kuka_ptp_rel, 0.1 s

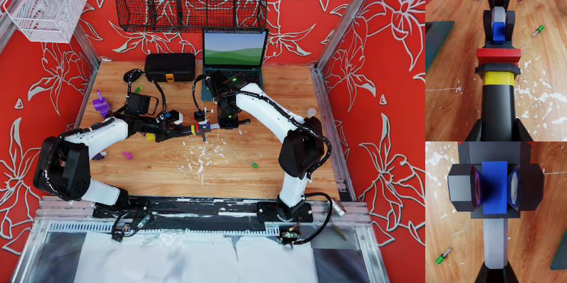R joints 39 106 96 -73 2 -57, 292 -76 146, 12 5 -99, 99 9 12, 13. L joints -15 84 45 -17 50 56, 277 96 118, 15 -83 -54, -99 -11 -11, 33. Camera -154 -33 869, 46 0 -89, 2 -100 1

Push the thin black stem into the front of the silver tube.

R: PTP_REL {A1 -0.12, A2 -0.05, A3 -0.06, A4 0.00, A5 -0.02, A6 -0.12}
R: GRIP(5.8)
L: GRIP(20.7)
